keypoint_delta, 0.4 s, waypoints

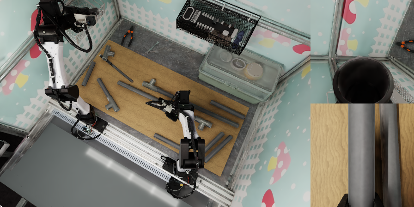R 75 1140 340, -42 88 24, 48 -1 88, 27. L -317 756 702, 51 42 75, 4 86 -51, 33. Camera 1206, 0 95 32, 100 0 0

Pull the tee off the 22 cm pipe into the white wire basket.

R495516502520504522494504475 L479530549472460542476513504
